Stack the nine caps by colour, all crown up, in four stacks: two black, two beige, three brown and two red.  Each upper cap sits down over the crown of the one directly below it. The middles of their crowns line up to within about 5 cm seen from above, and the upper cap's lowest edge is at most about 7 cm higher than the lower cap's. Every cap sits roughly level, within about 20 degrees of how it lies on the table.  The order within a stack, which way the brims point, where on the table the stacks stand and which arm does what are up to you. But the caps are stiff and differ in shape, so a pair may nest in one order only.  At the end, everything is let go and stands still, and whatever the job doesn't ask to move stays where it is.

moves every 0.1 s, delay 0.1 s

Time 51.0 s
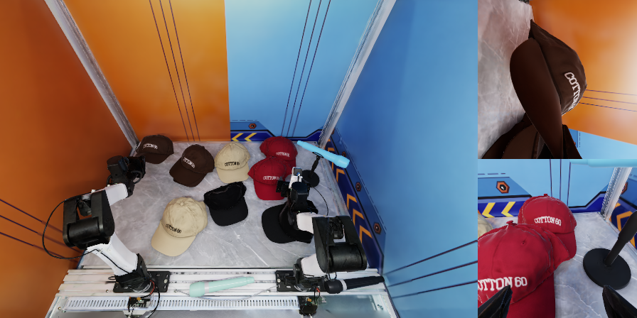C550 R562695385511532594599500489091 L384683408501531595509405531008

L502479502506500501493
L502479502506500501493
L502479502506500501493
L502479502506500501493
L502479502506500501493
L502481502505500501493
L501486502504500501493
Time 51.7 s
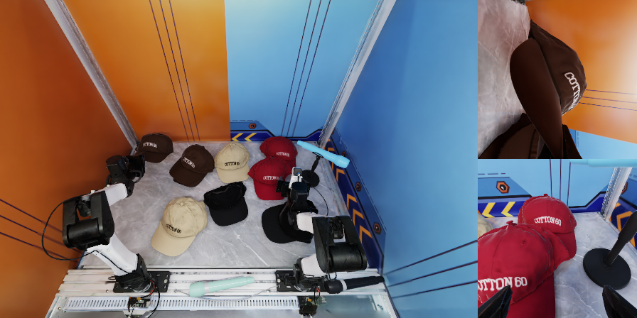C550 R562695385511532594599500489091 L384681408501529596510405529008

L501493502
hold
hold
hold
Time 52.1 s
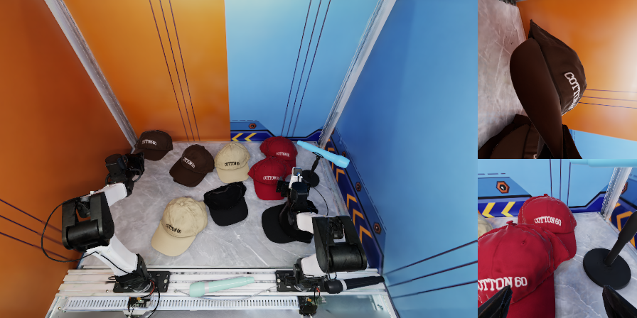C550 R562695385511532594599500489091 L384678408501526597511404526008

hold
L503485499501502498493
L506468498503505496493
L524458499506510492493
L541456500508515489493
L550475503506516489493
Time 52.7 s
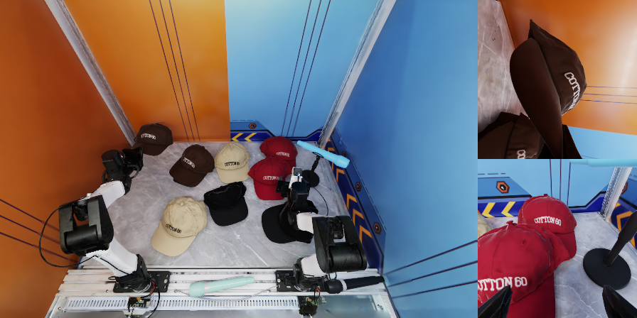C550 R562695385511532594599500489091 L387667409506519598509402519008

L554491506503516491493
L549498508502514493493
L546501509502512496493
L544505510501512498493
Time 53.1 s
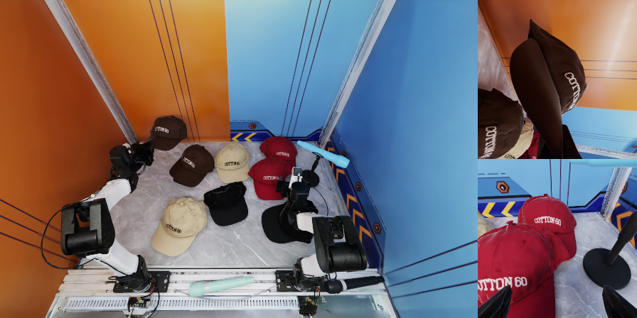C550 R562695385511532594599500489091 L404660411523512597504401511008

L544511510500512499493
L542520506499513500493
L541526501499513502493
L537528498499513503493
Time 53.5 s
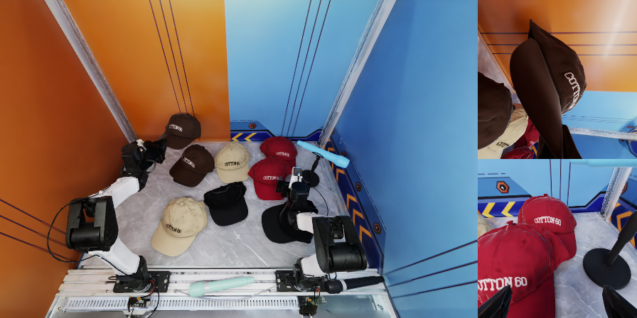C550 R562695385511532594599500489091 L420659413536508593505400507008

L527527497498510503493
L518535495497508503493
L510541495496506503493
L508545494496506503493
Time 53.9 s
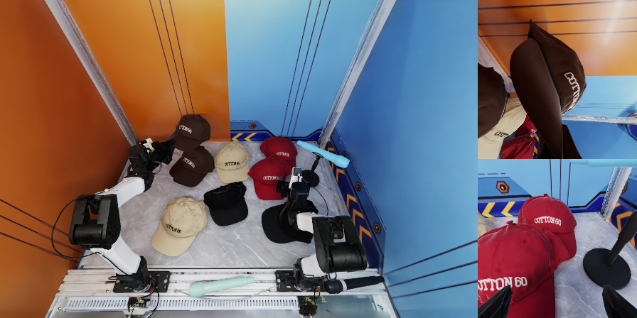C550 R562695385511532594599500489091 L427661412544506590506400504008

L507543495496505503493
L507537495496505502493
L506531495497504502493
L506530495497504502493
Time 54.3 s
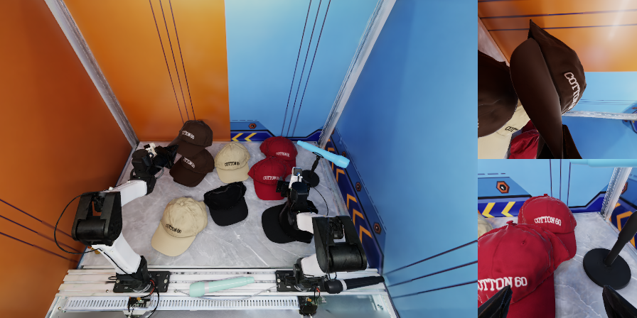C550 R562695385511532594599500489091 L429667410547507588507400504008

L506531495497504502493
L506533495496504502493
L505533496496504502493
L504530496495503502493
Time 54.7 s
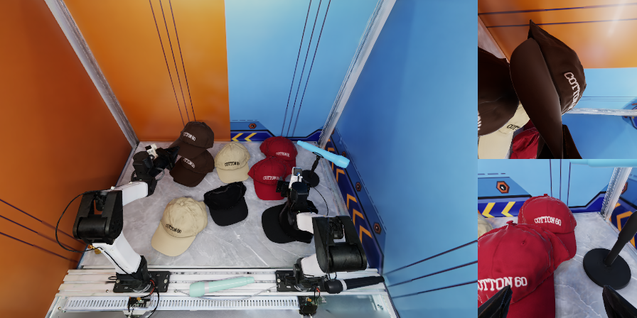C550 R562695385511532594599500489091 L430669410548506587507400503008

L503527497495502502493
L503526497495502502493
L502526497495502502493
L502526497495502502493
L502526497495501502493
L501526497495501502493
L501526497495501502493
L501526497495501502493
L501525498495501502493
L501526498495501502493
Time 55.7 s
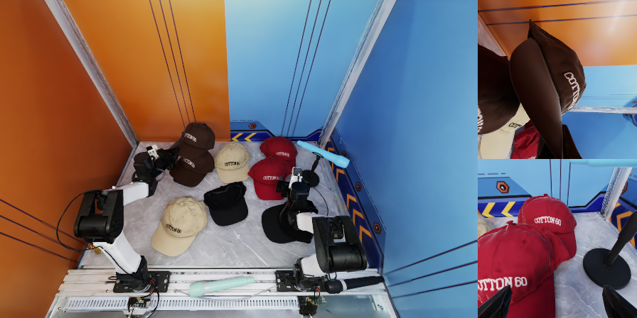C550 R562695385511532594599500489091 L431670409549506587508400502008

L501526498495501502493
L501526498495501502493
L501526498495501502493
L501526498495501502493
L501523498495501501493
L501514498496501501493
L501505498
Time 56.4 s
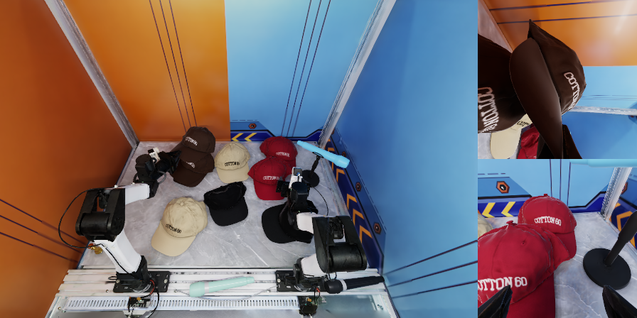C550 R562695385511532594599500489091 L431676409550510586509401506008

hold
hold
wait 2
L500516499
L499530500
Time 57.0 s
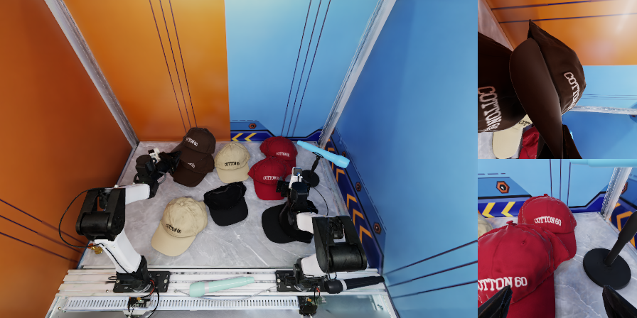C550 R562695385511532594599500489091 L431676409550510586510401506008

L499539500
L498539501
L497524500503500500493
L497514500505500499493
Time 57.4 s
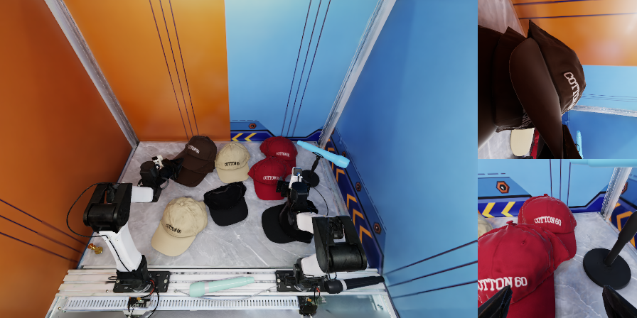C550 R562695385511532594599500489091 L431688408551512585510401508008

L494516497
L492517494
L489517490
L486516488496500500493
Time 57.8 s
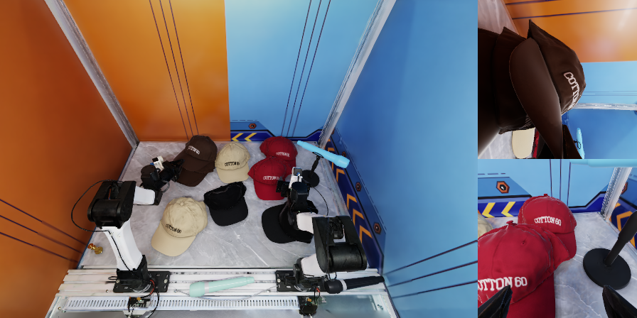C550 R562695385511532594599500489091 L431690407552507585510401503008

L488514491496500500538
L492511495496499500538
L496508498497500499526
L496506499
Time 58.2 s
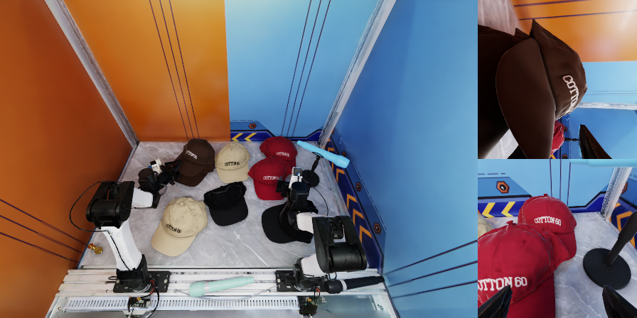C550 R562695385511532594599500489091 L429692405552509585510401504044

L496505499
L495505500497499499500
L495506501493498502521
L495507501488498506521
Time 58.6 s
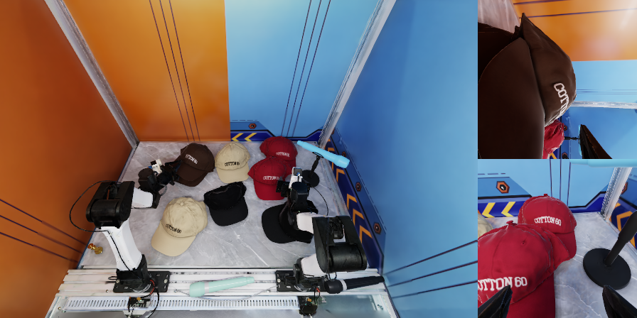C550 R562695385511532594599500489091 L429693404552510585510401505055

L494509501482498510511
L494507503480498512500
L492512502477498514500
L490525499473497515500
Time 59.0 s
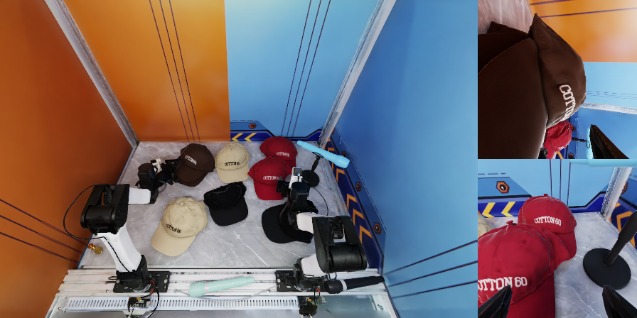C550 R562695385511532594599500489091 L428693405551524582518403518065

L489530494471497516500
L489529490470498516500
L488521486471498516500
L488515484472498516500
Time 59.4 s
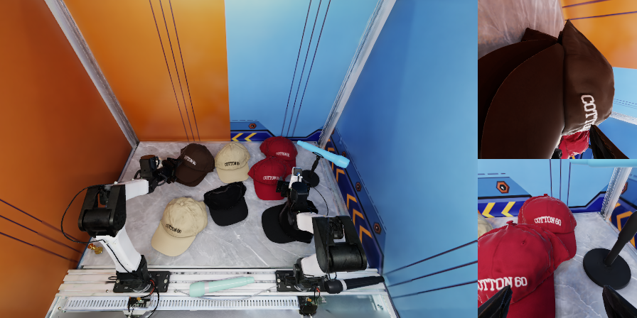C550 R562695385511532594599500489091 L426699406546549574531413539065

L488514481475498515500
L489513481477498513500
L489513479482498510500
L488511479485498507500
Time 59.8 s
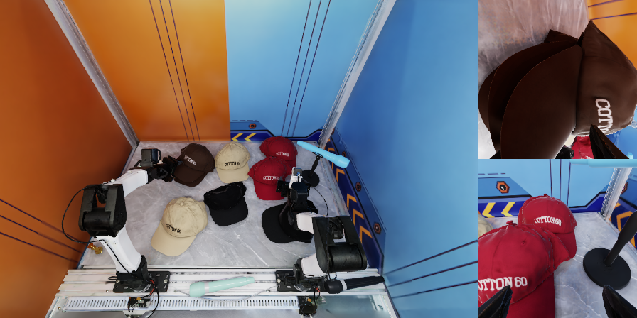C550 R562695385511532594599500489091 L424700404538569562541428555065

L486509476489499505500
L484503476492498503500
L485496476495498502500
L484491476496498502500
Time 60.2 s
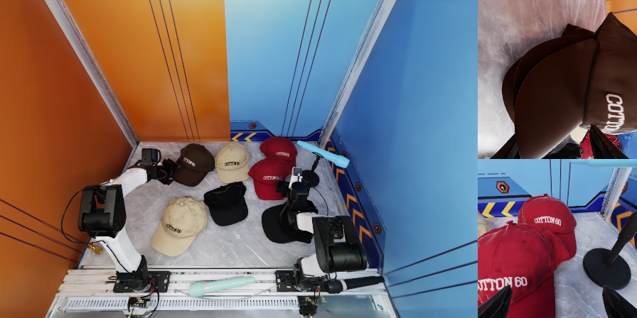C550 R562695385511532594599500489091 L422702398536574557544433559065

L486478479496498501500
L488468482496499501500
L491474485496499500500
L494481490
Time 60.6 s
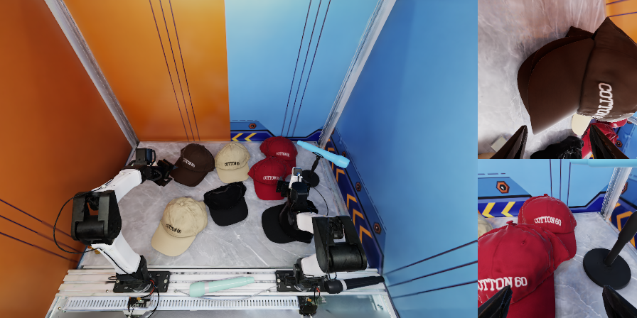C550 R562695385511532594599500489091 L420697395535574557544433560065

L495492491497499500500
L496497492496498500500
L496496494497498500500
L496496494497498500500
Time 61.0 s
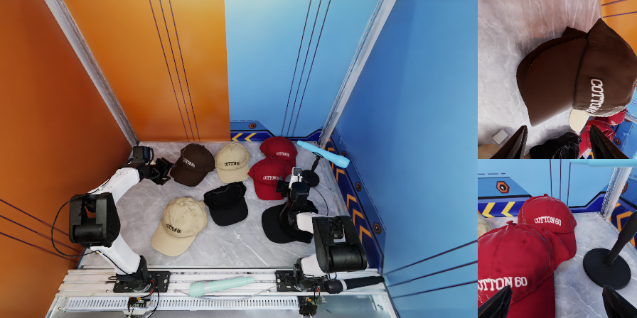C550 R562695385511532594599500489091 L419694394535575556545434560065

L496495495
L495495495
L495495495
L495495496
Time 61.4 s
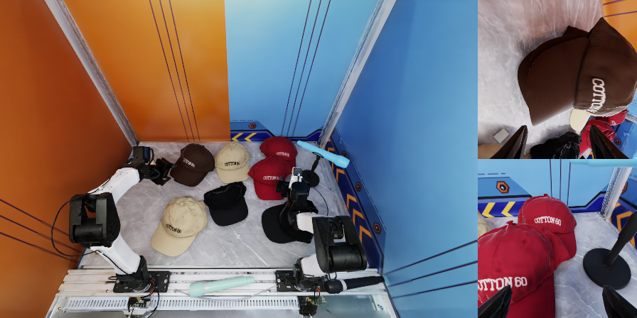C550 R562695385511532594599500489091 L419695394535575556545434560065

L495495496
L495494496
L495495496
L495495496
L496495496
L496494496
L496494496
L495494496
L495494496
L495494496
L496494496
L495494496
L496494497
L495494498
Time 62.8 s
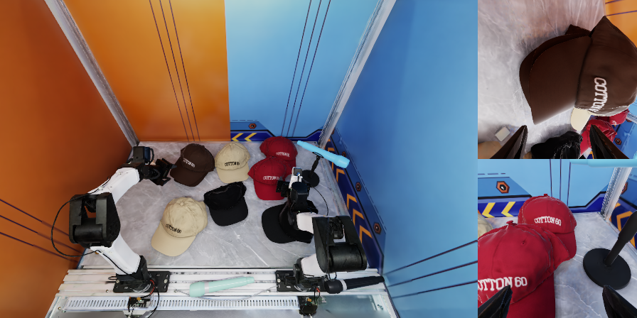C550 R562695385511532594599500489091 L420695393535576555545435561065

L495493498
L496493499
R502486497497501501500 L498489497501501504480
R504471494494502502500 L500484495501505508479
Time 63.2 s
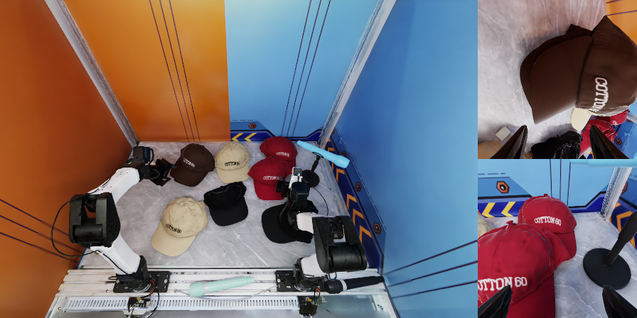C550 R562696384511533594599499489091 L419695393535576555545435561056

R503469495494502501500 L500484495501505509489
R508469487491503503500 L503486492501506511500
R514486477482504503500 L509491487500508514500
R517491470478504504500 L511494485500508515500
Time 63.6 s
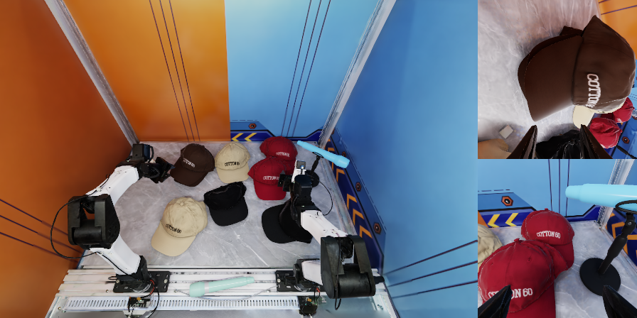C550 R564682382513536592599500486091 L421691392532578554554438556045

R517488466478504505500 L512496483500509517500
R516491462476504506500 L512497482501509518500
R514499463476503506500 L510499483500508517500
R514498461476503506500 L511503481500509517500
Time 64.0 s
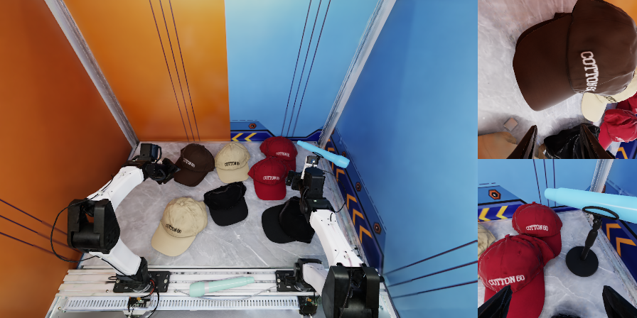C550 R571672375516549585598501481091 L428689389528580553569445547045

R514496459475503506500 L511508478499509518500
R512494461478503506500 L509510478498508517500
R511488460478503506500 L510510478499508518500
R511489458477502506500 L509510479499507519500
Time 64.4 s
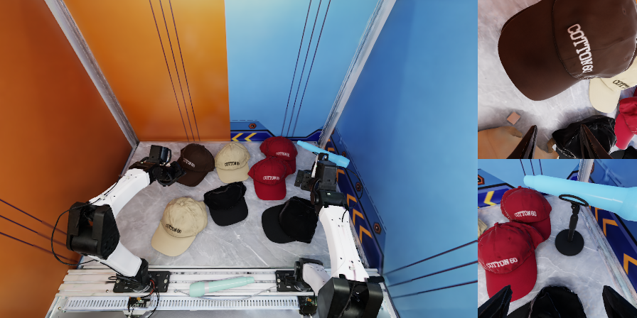C550 R577667366518564574597502475091 L434690384522583551581455537045

R510489460478502506500 L508511479499507518500
R510490459477501506500 L509510479500507518500
R509492457476501506500 L508510479500507519500
R509491459477500506500 L507509480500507518500
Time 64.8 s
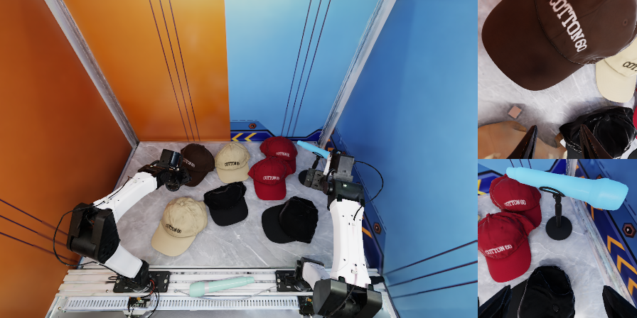C550 R583658357519576562595502469091 L441693379515585550591468527045

R508489457476501507500 L509509479500508519500
R508489455475501508500 L508511478501508521500
R504493460477500507500 L505510480501506519500
R497501469483498506500 L507510479501507521500
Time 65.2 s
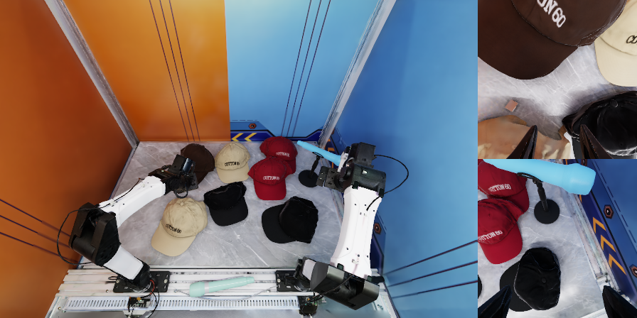C550 R590650349519586548593499464091 L449695374509586550597482514045

R491508477488497505500 L508509479501508523500
R491509484491497504500 L512511476501510525500
R494505490494498503500 L514514475501511527500
R495504493496498503500 L512516478501511528500
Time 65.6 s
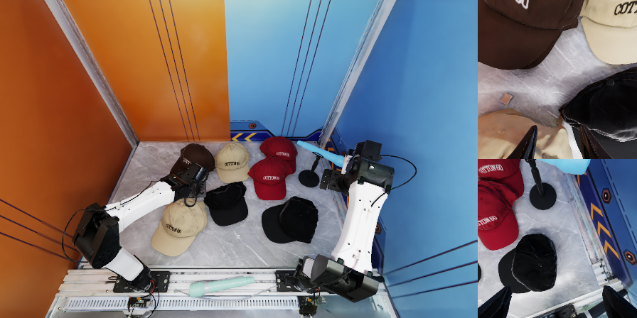C550 R589652344516590541594499466091 L457696367501585552600499500045

R496502494497499502500 L511515479502511529500
R496502495497499502500 L512510481503511528500
R497502495497499502500 L513506482504511528500
R497502495498499502500 L513504482504511528500
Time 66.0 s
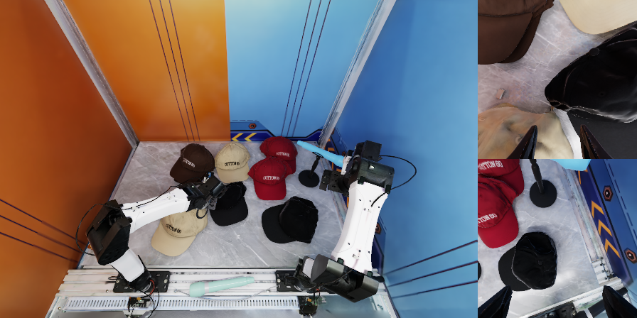C550 R588652344515590540594499466091 L465700360492584554597519485045

R497502496498499502500 L512505481504511529500
R497502496498499502500 L512505480504511529500
R497502496498499502500 L511505480505511529500
R497501496498499502500 L511504481505512529500
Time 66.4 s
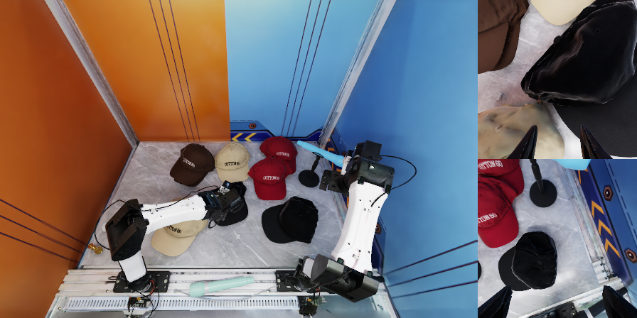C550 R588652344515590540594499466091 L476703353483579559586541469045

R497501496498499502500 L511504481505512530500
R497501496 L512503482506512530500
R498501496 L512503482506513530500
R498501497 L511504482506513531500
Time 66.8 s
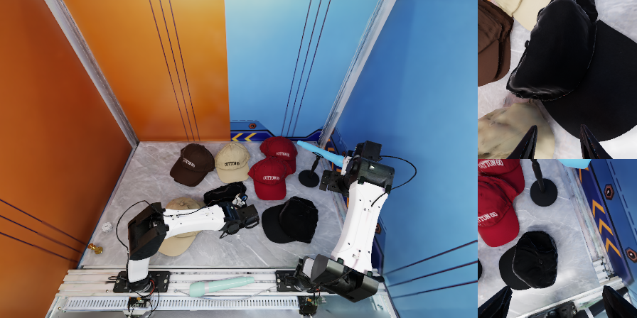C550 R588652344515591540594500466091 L487705346477573565569559458045

R498501497 L510504483506514531500
R498501497 L501502490506509525500
R498501497 L499502492506509524500
R498501497 L499501495506508523500
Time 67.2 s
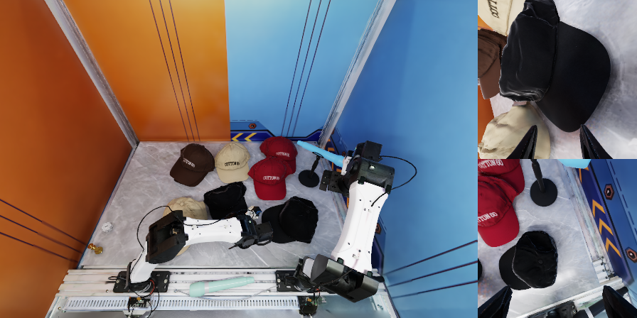C550 R588652344515591540594500466091 L493708340473567569551571451045

R498501497 L503503495506509522500
R498501497 L500506497505508521500
R498501497 L496507499505507519500
R498500498 L493506504505506517500
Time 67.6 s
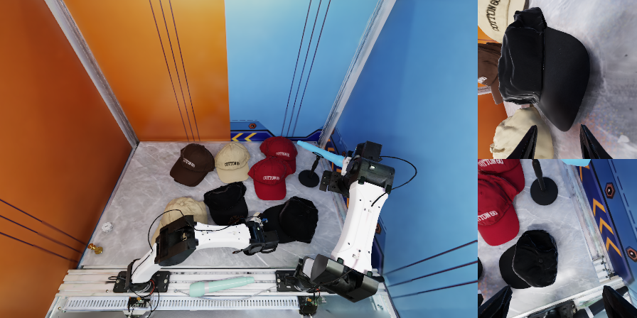C550 R588652343514591539594500467091 L497710338471562573538577449045

L493505505505505516500
L494505505505505515500
L496506504505505514500
L496506503505505513500
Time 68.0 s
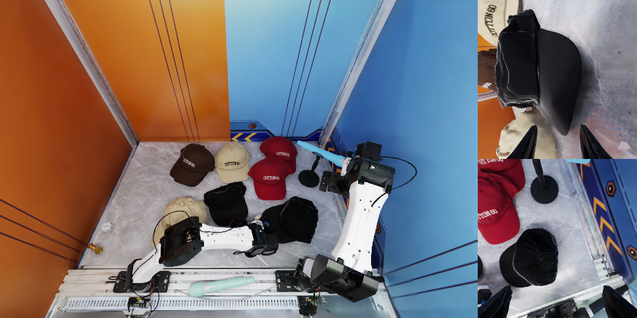C550 R588652343514591539594500467091 L497713339469559574529581448045

L497504503504504511500
L496501503504503509500
L496499503504502508500
L495498503505502507500
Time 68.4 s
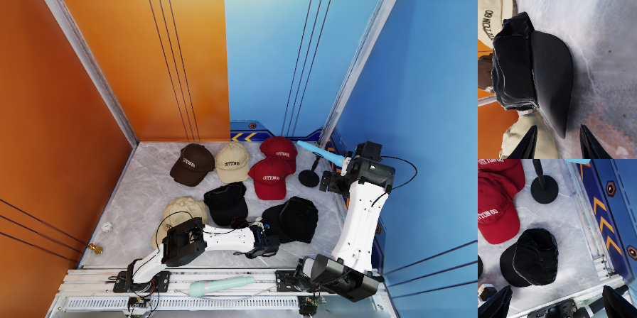C550 R588652343513591539594500467091 L497714339469558575525581447045

L494498503505501507500
L494499503504501507500
L493499502504501507500
L493499502504501507500
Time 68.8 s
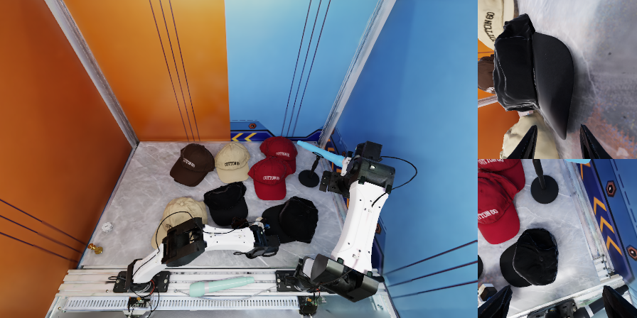C550 R588652343513591539594500467091 L498714339469558576525582448045

L493499502504501507500
L493499502504501507500
L493499502504501507500
L493499502504501507500
L492499502504501508500
L492499502504501508500
L492500501503501507500
L493500501503500507500
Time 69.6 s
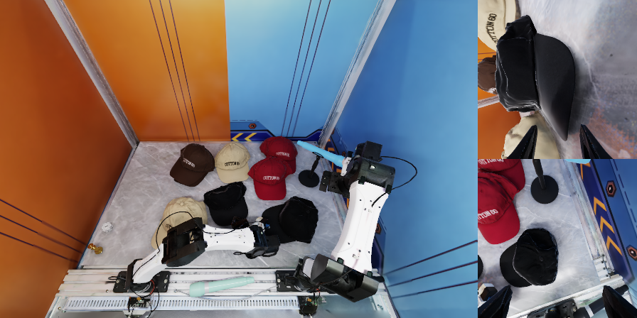C550 R588652343513591539594500467091 L498714339469557576524582448045

L493500500503500507500
L493500500502500506500
L493499500502500506500
L494499501502500505500
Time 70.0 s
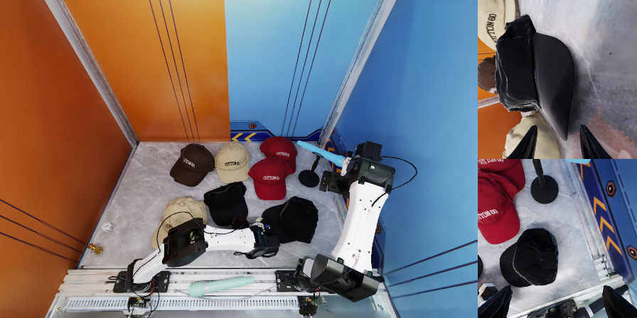C550 R588652343513591539594500467091 L498714339469556577522583449045

L494499501502500505500
L494499501502500505500
L494499501503500505500
L494499501503500505500
L494499501502500504500
L495500500502500504500
L495500500502500504500
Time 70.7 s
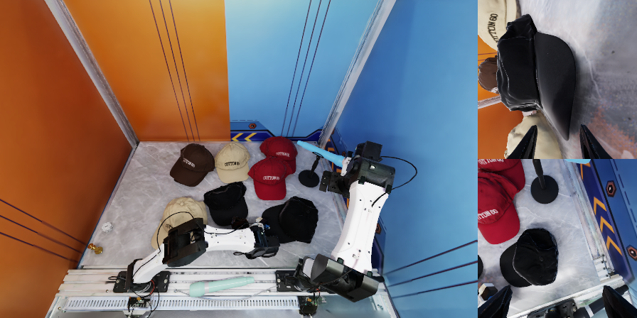C550 R588652343513591539594500467091 L497714339468555577521583449045

L494505502501500504500
L492511504501500505500
L491514507501500506500
L489516508501500506500
L489513510501500506500
L489508513501500505500
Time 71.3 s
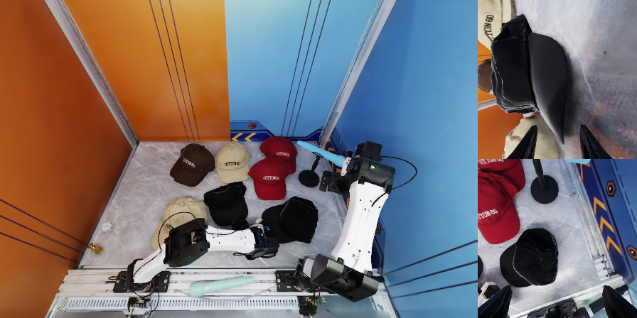C550 R588652343513591539594500467091 L497717340468555577519584448045

L489504514501500504500
L489504514501500504500
L489501513501500503500
L491500513
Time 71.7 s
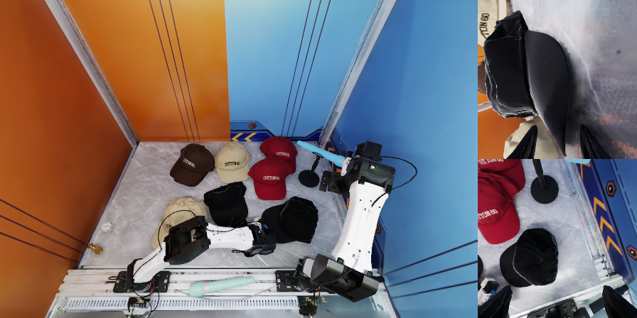C550 R588652343513591539594500467091 L495718343467554578517584449045

L490500513
L490500513
L491502508499498500491
L493504503498498500491
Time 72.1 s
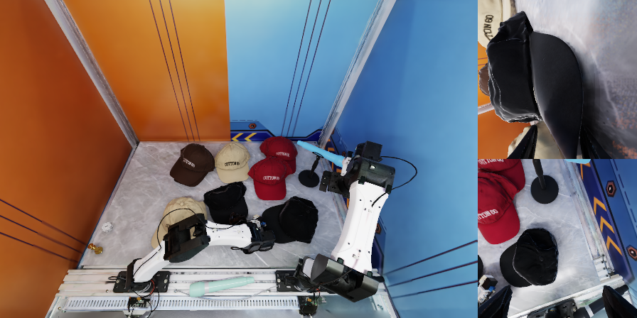C550 R588652343513591539594500467091 L494718346467552579515585450043

L495505499498499500485
L496506497498499500490
L496505496499499500485
L495504496499499501490
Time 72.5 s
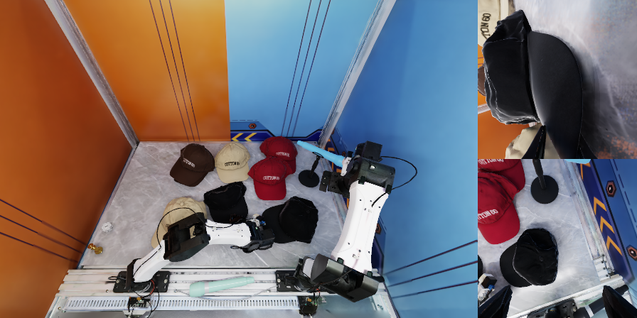C550 R588652343513591539594500467091 L494719347467552578517585450023

L495501496499499501486
L494502494496499502488
L494500492493499502482
L495500490490498500485
